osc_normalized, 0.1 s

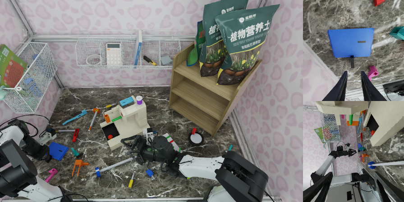R 212 55 168, 35 91 -21, -11 -18 -98, 94. L 220 474 60, 1 -3 -100, -38 -93 2, 29. Camera -122 -55 879, 64 0 -77, -1 -100 -1

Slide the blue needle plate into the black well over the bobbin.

[0.000, 0.000, 0.000, 0.000, 0.000, 0.000, -1.00, 0.000, -0.001, -0.002, -0.005, 0.004, -0.003, 0.39]
